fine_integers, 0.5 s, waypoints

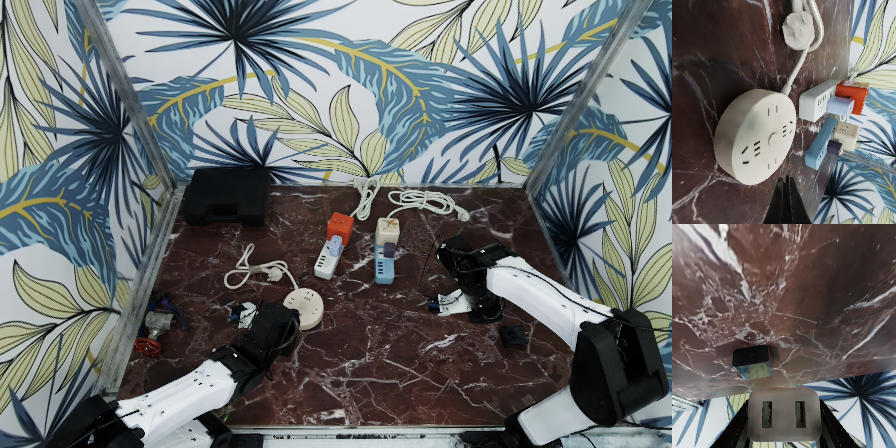R 266 -288 102, 13 -46 -88, 99 0 15, 41. L 266 152 81, 76 -28 -59, 55 -21 81, 0. Camera -112 78 890, 62 -3 -78, -1 -100 2
26605,-28814,10191,19336,18582,-3247,4066,26635,15214,8074,18783,13001,6744,0

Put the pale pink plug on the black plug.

24238,-36422,6422,17378,18094,-6208,0,26724,15089,8231,18639,12902,6757,0
